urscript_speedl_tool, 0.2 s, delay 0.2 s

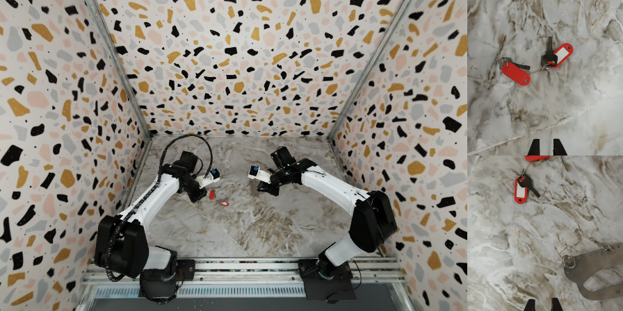R 133 731 433, -54 83 13, 24 1 97, 12. L -109 737 406, 35 91 21, 51 0 -86, 11. Camera 874, 2 76 64, 100 -3 0

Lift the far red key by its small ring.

speedl(in_tool([0.044, -0.052, 0.068, -0.30, -0.27, -0.60]), a=5) # right
rq_move(221) # right
speedl(in_tool([0.009, -0.027, 0.067, -0.56, 0.10, 0.37]), a=5) # left
rq_move(228) # left
